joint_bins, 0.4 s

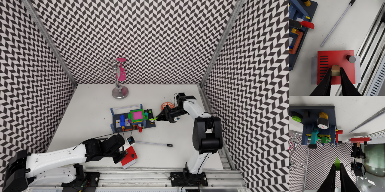R joints 3 102 75 -65 -61 82, 307 -142 153, -7 87 -49, -99 -11 -6, 11. L joints -65 66 39 -33 -2 -3, 126 56 86, 24 -43 -87, -88 -48 0, 20. Camera -107 -60 880, 63 0 -77, 0 -100 -1

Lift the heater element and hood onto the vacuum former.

150 135 136 111 131 115 0 142 140 161 108 133 137 21
